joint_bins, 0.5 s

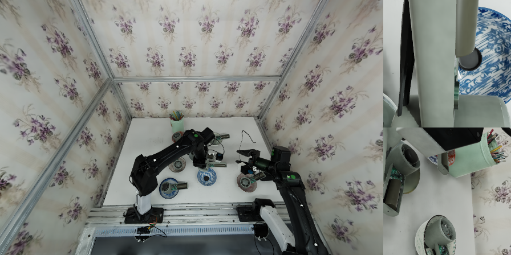R joints -7 43 45 -41 -50 -94, 216 -194 263, 58 71 -40, 58 -2 81, 49. L joints -50 108 102 -73 11 51, 229 -20 180, -2 -27 -96, -98 20 -4, 57. Camera -122 58 896, 65 -2 -76, -2 -100 1

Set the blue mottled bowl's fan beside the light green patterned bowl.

210 70 91 151 185 119 142 128 128 128 128 129 128 45
